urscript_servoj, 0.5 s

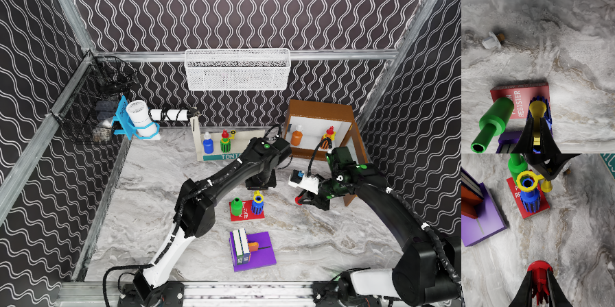R joints 8 79 62 -58 -29 -60, 265 -184 155, 16 51 -84, 95 -30 -1, 16. L joints -49 135 134 -83 -6 -49, 328 -42 123, 14 1 -99, 1 -100 -1, 8. Camera -122 51 888, 62 1 -78, 0 -100 -1
servoj([0.1448, 1.3712, 1.0829, -1.0112, -0.5053, -1.0393]) # right
rq_move(212) # right
servoj([-0.8588, 2.3631, 2.3464, -1.4568, -0.1040, -0.8471]) # left
rq_move(234) # left

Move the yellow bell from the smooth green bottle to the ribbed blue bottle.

rq_move(255) # right
servoj([-0.8599, 2.3438, 2.2476, -1.3705, -0.1032, -0.8467]) # left
rq_move(255) # left
